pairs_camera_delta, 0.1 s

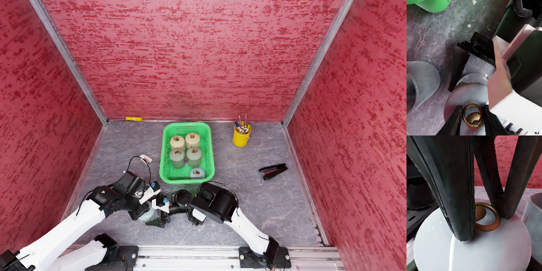R -242 345 845, -98 17 -6, -17 -77 62, 81. L -243 299 799, 25 44 86, 64 59 -49, 25. Camera 923, 1 -62 -78

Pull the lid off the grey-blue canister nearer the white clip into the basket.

R: position x=+2 y=-1 z=+3 rotation rx=-0.3 ry=+0.6 rz=+0.1 grip=-41 | L: position x=-17 y=-38 z=-20 rotation rx=+2.5 ry=+3.0 rz=+0.1 grip=-10
